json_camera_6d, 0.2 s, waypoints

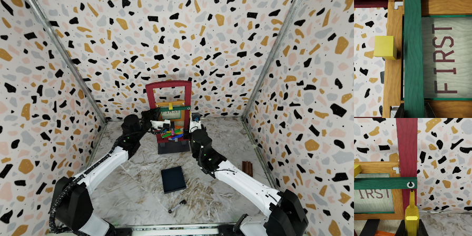R 71 11 684, -9 -70 71, 100 -8 5, 12. L -98 -38 729, 49 -65 58, 3 68 73, 19. Camera 865, -2 -68 -73
{"right": {"position": [0.071, 0.011, 0.684], "rotation": [-0.021, -0.707, -0.707, 0.996, -0.079, 0.049], "gripper": 0.012}, "left": {"position": [-0.098, -0.038, 0.729], "rotation": [0.871, 0.339, -0.354, 0.032, 0.681, 0.732], "gripper": 0.019}}

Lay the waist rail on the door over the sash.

{"right": {"position": [0.069, 0.007, 0.686], "rotation": [-0.022, -0.699, -0.714, 0.994, -0.092, 0.060], "gripper": 0.000}, "left": {"position": [-0.098, -0.038, 0.729], "rotation": [0.878, 0.332, -0.345, 0.028, 0.683, 0.730], "gripper": 0.005}}
